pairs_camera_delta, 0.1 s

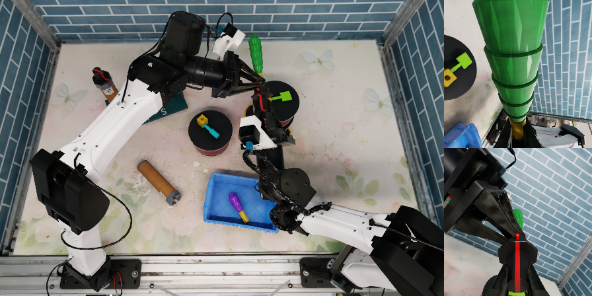R 90 -88 649, -9 -99 14, 87 -15 -47, 20. L 77 -141 652, 95 12 29, 31 -17 -93, 14. Camera 845, -1 -37 -93

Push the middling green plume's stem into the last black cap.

R: position x=+0 y=+0 z=+1 rotation rx=-0.1 ry=+0.1 rz=+0.0 grip=-12 | L: position x=+0 y=+1 z=-3 rotation rx=-0.2 ry=+0.8 rz=+0.5 grip=-2
